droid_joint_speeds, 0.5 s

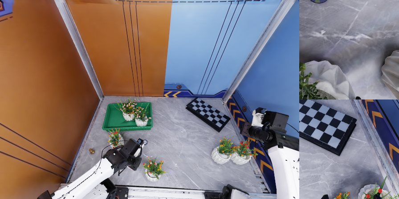R joints -21 65 69 -53 0 -1, 287 -418 265, 62 -24 -75, -36 -93 0, 46. L joints -38 56 35 -48 2 -10, 162 172 87, 26 -25 -93, -48 -87 10, 11. Camera -65 74 852, 68 4 -73, 4 -100 -1

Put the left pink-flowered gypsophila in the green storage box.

[0.00, 0.00, 0.00, 0.00, 0.00, 0.00, 0.52, 0.22, 0.35, 0.49, -0.03, 0.03, 0.07, 1.00]
